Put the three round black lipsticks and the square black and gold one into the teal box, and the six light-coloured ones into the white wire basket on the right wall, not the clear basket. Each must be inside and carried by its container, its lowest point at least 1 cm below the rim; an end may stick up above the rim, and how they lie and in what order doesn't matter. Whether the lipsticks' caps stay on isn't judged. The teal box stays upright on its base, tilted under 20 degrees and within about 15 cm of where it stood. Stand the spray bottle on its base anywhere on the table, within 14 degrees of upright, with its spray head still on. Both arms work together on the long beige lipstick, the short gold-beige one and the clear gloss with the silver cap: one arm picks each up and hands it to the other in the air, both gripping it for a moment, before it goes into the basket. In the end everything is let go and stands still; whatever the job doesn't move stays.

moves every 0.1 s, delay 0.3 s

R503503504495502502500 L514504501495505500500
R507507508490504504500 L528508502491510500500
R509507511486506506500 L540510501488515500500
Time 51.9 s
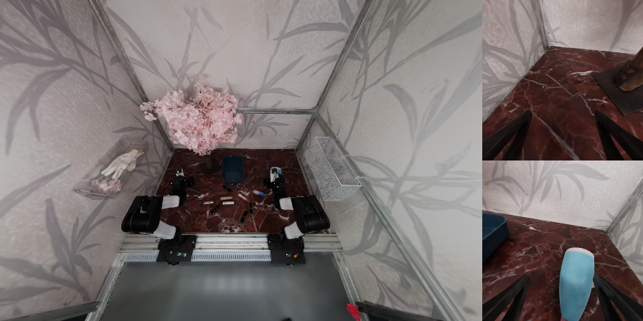C551 R560697381499529596599484506093 L405702379469541586595505532093

R512504511485508508500 L544507502487516500500
R513506505483509508500 L542504499487516501500
R514507500482510509500 L541504496487516501500
R514505496481510509500 L537503492487515501500
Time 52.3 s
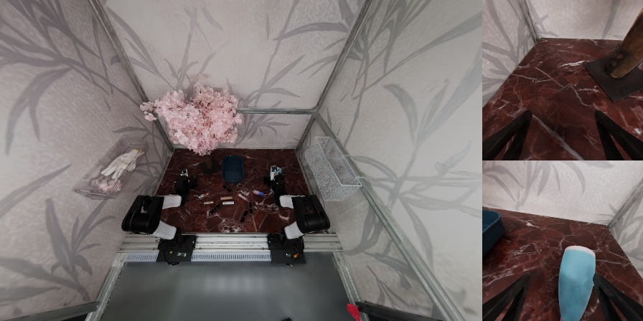C551 R562699385502539592599487504093 L415707378479552583598508520093

R515502494482511508500 L533503490488514501500
R516499490482512508500 L530501490489513501500
R515498487482512508500 L529500489490512501500
R512498488487509506500 L528498489490512501500
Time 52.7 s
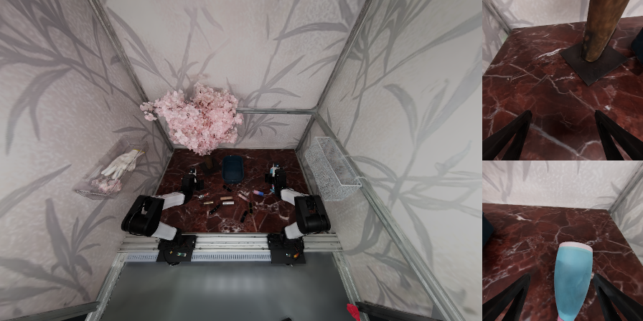C551 R565700386506554584600494496093 L427710376492563577599510503093

R508499490492507504500 L528497488490512501500
R505499492495504502500 L526495487491512501500
R503496497498503501500 L526495485491512501500
R503492500 L525495483490512502500
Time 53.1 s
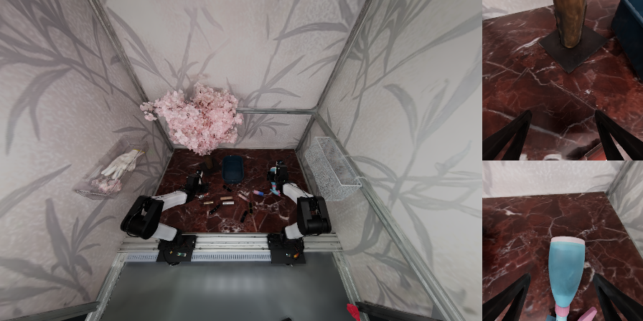C551 R568700383509566574599498489093 L436712372500571570599511489093

R503489503502503501500 L524495482490512502500
R503489503503502501500 L523494481490512502500
R503491503503502501500 L522494479490512502500
R502496501 L521493477490512502460
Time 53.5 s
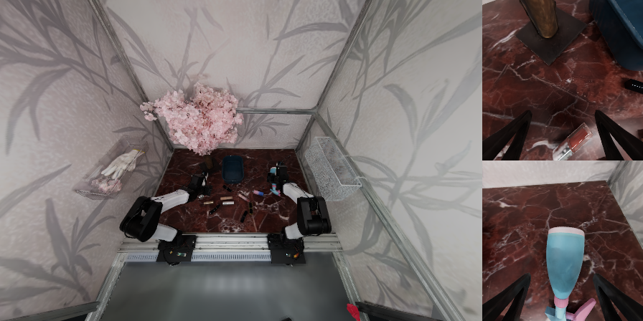C551 R569702382510569572599499488093 L445713366507579561596511476093

L520492476490511502460
L518492475490511502464
L517491475490511502484
L516491474490511502492
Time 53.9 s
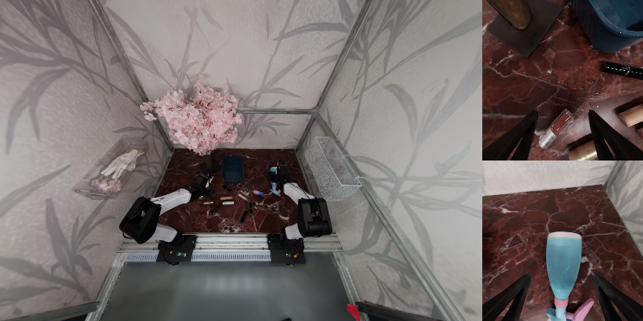C551 R569699382510568573599500486093 L452713359511585551592510463053

L515490473490511502500
L514489472490511502500
L512489471490511503500
L511488470490511503500
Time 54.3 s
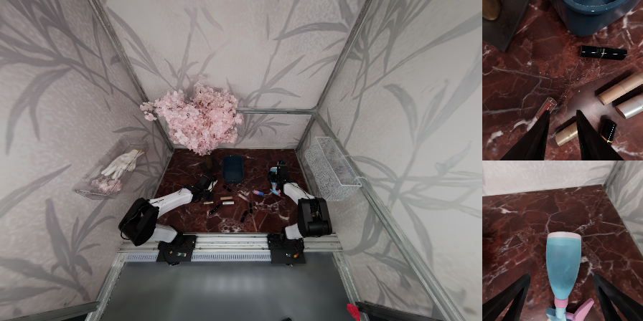C551 R569699382510568573599500486093 L457713351514590541587508452038

L509488469490511503500
L507487471490510503500
L505488474491509503500
L503488478492507502500
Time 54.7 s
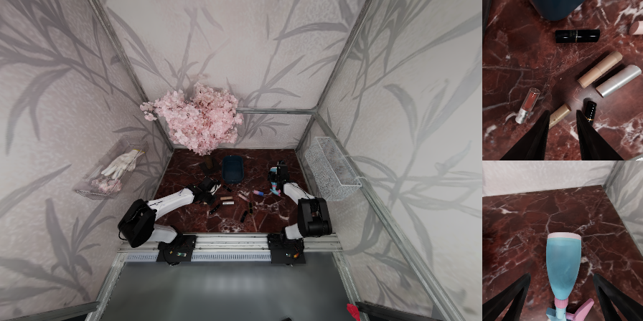C551 R569699382510567573599500486093 L461711342515594530581506442038

L501490484495505501500
L501490486496504501500
L502490488496504501500
L503489489496504501500
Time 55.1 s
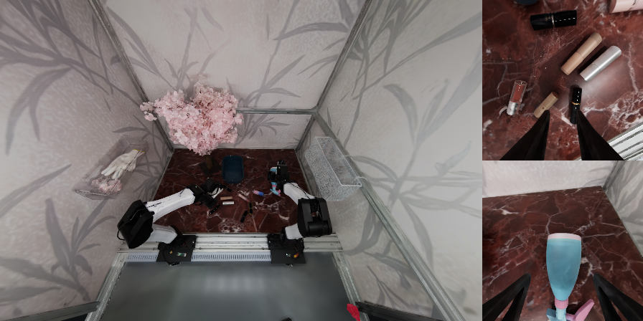C551 R569699382510567574599500486093 L462710335514597521576503435038

L503489490497504500500
L502490490497504500500
L502490489497504500500
L502490492497503500500
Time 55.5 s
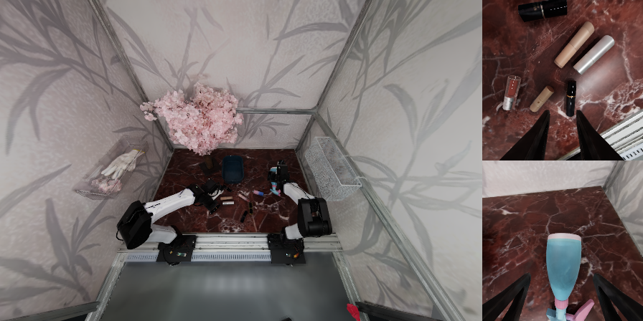C551 R569699382510567574599500486093 L463709332513598518574502433038

L502490495
L502491498
L501492498
L502492499
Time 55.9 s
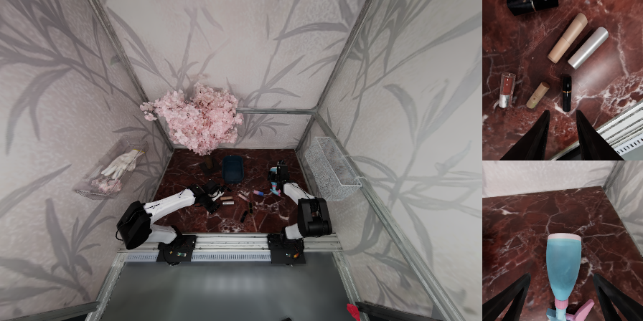C551 R569699382510567574599500486093 L463709330512598515572501431038

L502492499
L502493500
L501495499
L500498499
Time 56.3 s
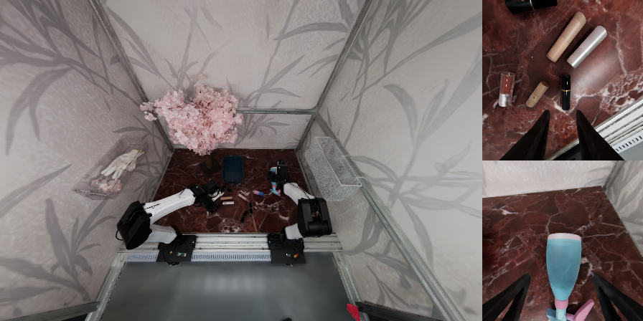C551 R569699382510567574599500486093 L463708330513598514572501431038

hold
hold
hold
hold
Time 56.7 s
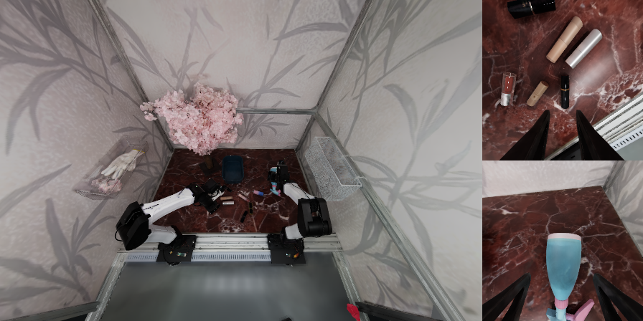C551 R569699382510567574599500486093 L463707329513598514572500430038

R500507504500501500500 L502509501
R501515507500502500500 L504518502501499500500
R502522510500503500500 L505527502
R502527510500504500500 L503536500500498501500
R502525510501504500500 L500539500499497501500
R502520510502504500500 L500536501500497501500
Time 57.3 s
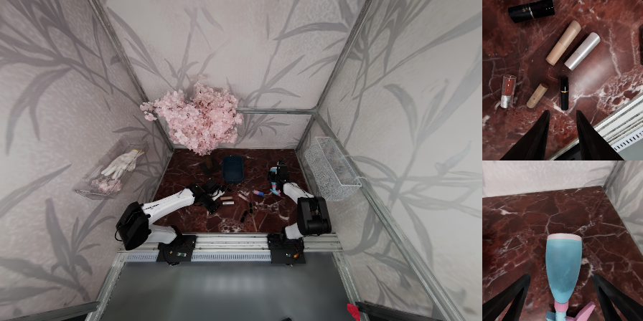C551 R570702383511567573599500485093 L465708330515598515571500429038

R502513509503503501500 L500527503501497500500
R501511508503502501500 L500522502501497500500
R501511507502502501500 L499520502
R501512506 L497520500
